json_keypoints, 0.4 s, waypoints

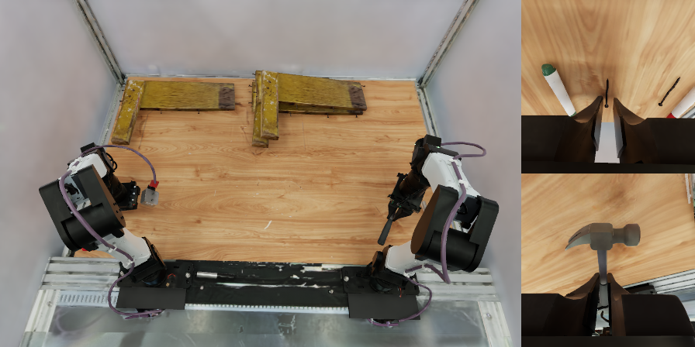R 177 -358 54, -2 0 -100, -49 -87 0, 10. L 191 456 18, -2 -3 -100, -100 -7 2, 13. Camera -179 6 934, 48 2 -88, 3 -100 -1
{"right": {"points": [179.0, -358.6, 174.4, 184.1, -345.0, 54.3, 169.5, -371.1, 54.5]}, "left": {"points": [194.1, 459.4, 138.1, 175.1, 455.1, 18.6, 207.9, 457.5, 17.8]}}

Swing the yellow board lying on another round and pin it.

{"right": {"points": [179.1, -358.6, 174.5, 181.8, -349.4, 54.5, 172.0, -366.8, 54.6]}, "left": {"points": [250.1, 397.3, 225.0, 239.7, 364.8, 107.2, 287.3, 382.7, 109.0]}}
